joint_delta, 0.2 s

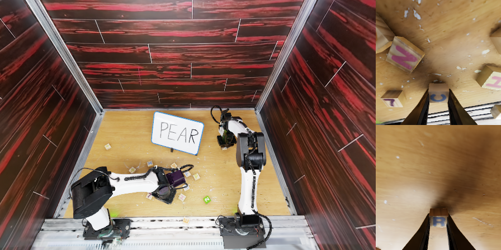R joints 1 128 96 -57 0 -6, 418 -288 17, -1 0 -100, 15 -99 0, 28. L joints -64 101 56 -45 0 -41, 127 51 17, 0 1 -100, -38 -92 -1, 29. Camera -102 -57 908, 61 -1 -79, -1 -100 0

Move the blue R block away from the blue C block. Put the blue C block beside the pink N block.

R500498496501500500520 L500500500500500500519
